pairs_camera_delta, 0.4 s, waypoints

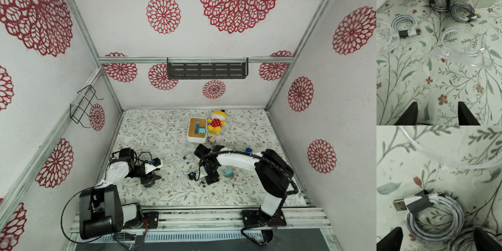R 102 285 869, -11 67 74, -36 -72 60, 78. L -159 254 826, 72 28 64, 26 74 -62, 44. Camera 879, 0 -64 -77

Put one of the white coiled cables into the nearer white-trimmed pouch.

R: position x=+0 y=+16 z=+17 rotation rx=-1.2 ry=-0.4 rz=+0.1 grip=+1 | L: position x=+0 y=+0 z=+0 rotation rx=-0.1 ry=+0.0 rz=+0.0 grip=-1
